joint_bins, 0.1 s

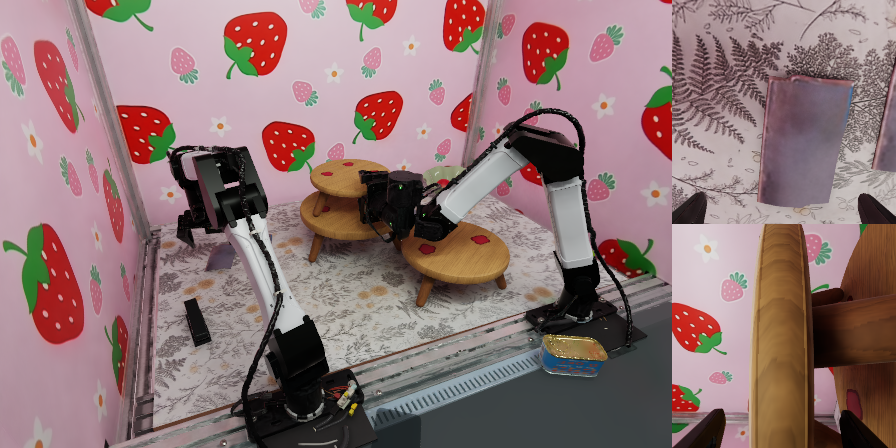R joints 57 113 60 53 55 90, 379 31 206, 100 4 0, 0 0 -100, 73. L joints 13 135 119 -62 5 23, 497 407 66, 23 -3 -97, -17 -99 0, 91. Camera -410 397 612, 81 -30 -51, -35 -94 -1

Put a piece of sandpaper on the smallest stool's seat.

128 128 128 128 128 128 191 127 127 126 129 129 131 241
